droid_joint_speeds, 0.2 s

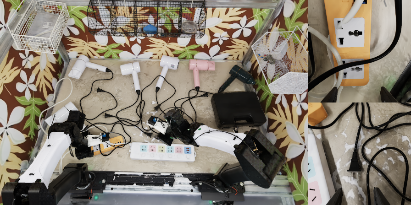R joints 46 83 37 -6 -12 -16, 213 -26 55, 25 58 -78, 92 -40 0, 44. L joints 0 57 33 -65 5 70, 129 288 56, 1 -9 -100, -95 -33 2, 61. Camera -119 -17 898, 52 2 -86, 2 -100 -1

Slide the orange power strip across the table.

[0.00, 0.00, 0.00, 0.00, 0.00, 0.00, 0.56, -0.03, 0.05, -0.15, 0.20, -0.01, -0.04, 0.36]
